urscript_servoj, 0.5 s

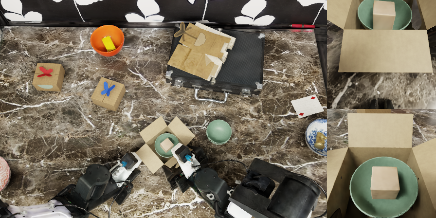R joints 54 112 18 72 12 5, 250 -16 22, 70 61 -37, 65 -76 0, 83. L joints -41 80 6 38 6 5, 207 98 16, 52 -61 -59, -75 -66 1, 8. Camera -1 -3 939, 40 2 -92, 1 -100 -2
servoj([0.9429, 1.9540, 0.3133, 1.2552, 0.2098, 0.0818]) # right
rq_move(26) # right
servoj([-0.7079, 1.4021, 0.1070, 0.6584, 0.1127, 0.0937]) # left
rq_move(233) # left

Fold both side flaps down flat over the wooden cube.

servoj([0.9429, 1.9506, 0.3140, 1.2493, 0.2097, 0.0818]) # right
rq_move(36) # right
servoj([-0.7262, 1.5182, 0.2005, 0.7220, 0.0999, 0.0877]) # left
rq_move(235) # left
